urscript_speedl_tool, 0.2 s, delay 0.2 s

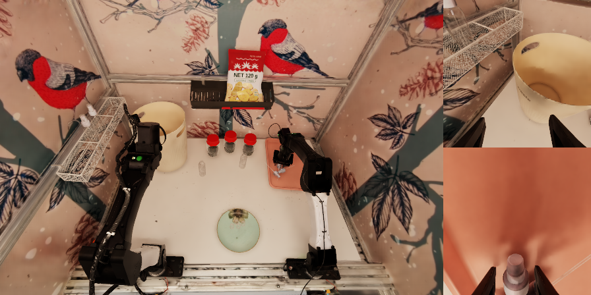R 352 894 658, 3 99 11, 96 0 -27, 39. L -291 557 511, -49 45 75, 85 4 53, 66. Camera 916, 2 75 66, 100 -3 0

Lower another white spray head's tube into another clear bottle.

speedl(in_tool([0.000, 0.000, 0.000, 0.00, 0.00, 0.00]), a=5) # right
rq_move(147) # right
speedl(in_tool([-0.065, 0.128, 0.016, -0.44, -0.05, 0.20]), a=5) # left
rq_move(77) # left
